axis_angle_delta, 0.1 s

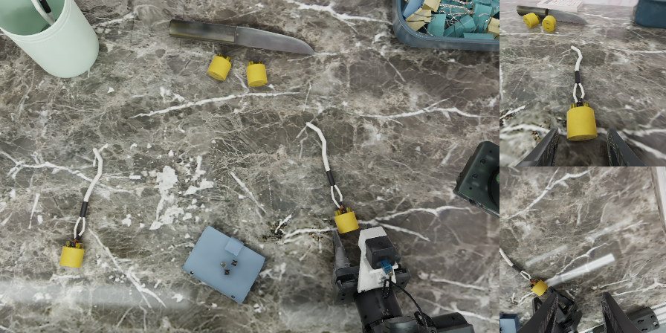R 295 -301 169, 14 -8 -99, -49 -87 0, 44. L 237 -169 33, 88 16 -45, 18 -98 0, 49. Camera 225 4 768, 16 -2 -99, -1 -100 2

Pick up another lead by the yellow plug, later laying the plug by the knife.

right position: 0.0 0.0 0.0; gripper: 4.4
left position: 0.8 0.2 -1.2; rotation: 0.97 0.15 0.18 0.7; gripper: 5.0
